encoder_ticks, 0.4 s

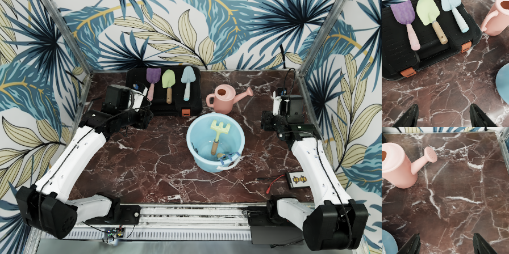R joints 3 64 53 -34 2 1, 326 -296 201, 69 -1 -72, 0 -100 1, 60. L joints -19 70 66 -43 4 3, 321 183 236, 60 -28 -75, -40 -92 2, 60. Camera -141 -10 940, 50 2 -87, 1 -100 -2
2080,2771,2646,1659,2072,2064,60,1827,2843,2794,1562,2094,2078,60

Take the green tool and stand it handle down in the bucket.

2080,2771,2646,1659,2072,2064,60,1821,2854,2801,1586,2096,2090,60
